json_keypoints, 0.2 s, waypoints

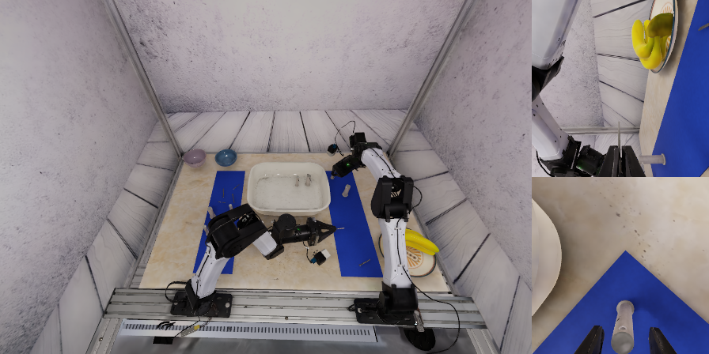R 577 -228 56, 33 32 -89, 67 -75 -2, 33. L 235 -145 122, 17 -99 -1, -1 1 -100, 2. Camera -157 50 862, 65 6 -76, 4 -100 -4
{"right": {"points": [537.4, -267.1, 162.2, 559.9, -208.6, 56.5, 594.9, -247.9, 55.3]}, "left": {"points": [215.3, -26.3, 123.6, 235.3, -144.5, 111.2, 235.5, -144.7, 133.3]}}

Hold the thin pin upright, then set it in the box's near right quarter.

{"right": {"points": [539.1, -266.0, 162.7, 562.3, -205.7, 58.1, 598.7, -245.1, 57.2]}, "left": {"points": [215.1, -26.6, 123.2, 235.0, -144.8, 112.3, 235.1, -145.0, 132.3]}}
